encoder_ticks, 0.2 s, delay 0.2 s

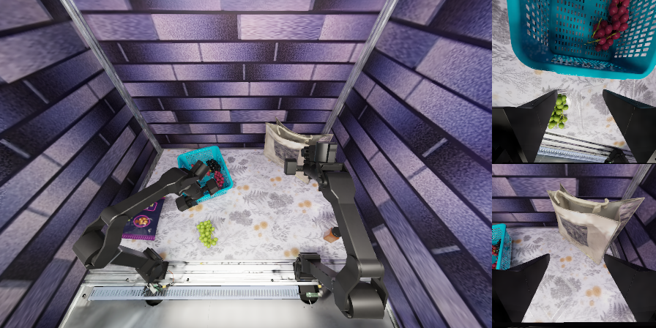R joints -1 70 75 -43 0 0, 357 -307 305, 79 0 -61, 0 -100 -1, 86. L joints -33 90 73 -62 0 -62, 269 134 139, 16 -11 -98, 49 -85 18, 70. Camera -52 -69 795, 64 0 -77, 1 -100 0
2040,2843,2906,1554,2043,2049,86,1678,3069,2882,1342,2053,1338,70

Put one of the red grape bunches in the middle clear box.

2040,2843,2906,1554,2043,2049,86,1807,3199,2953,1519,2162,1814,70
